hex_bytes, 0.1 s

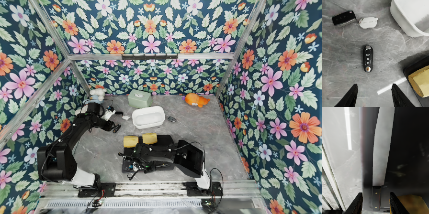R -54 848 226, 22 97 5, -18 -1 98, 41. L -341 764 466, 22 89 39, 89 -3 -45, 52. Camera 889, 0 78 63, 100 1 0

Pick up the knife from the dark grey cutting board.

8068007FE80080080092A7FF7F8803800800800705
